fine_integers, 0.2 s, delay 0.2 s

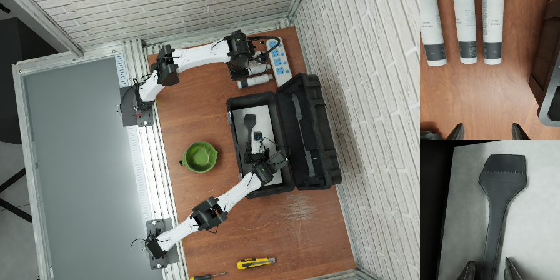R 447 64 27, -11 69 -71, 99 1 -14, 29. L 410 345 169, 5 1 -100, 13 -99 0, 46. Camera 260 -65 1332, 1 13 -99, 99 -12 -1
44731,6408,2696,-17626,-16921,-5755,2886,41017,34498,16901,-31313,-2083,-753,4577

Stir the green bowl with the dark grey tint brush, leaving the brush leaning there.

44548,6506,1431,-17752,-16795,-5694,2812,41036,34498,16884,-31323,-2076,-734,4565
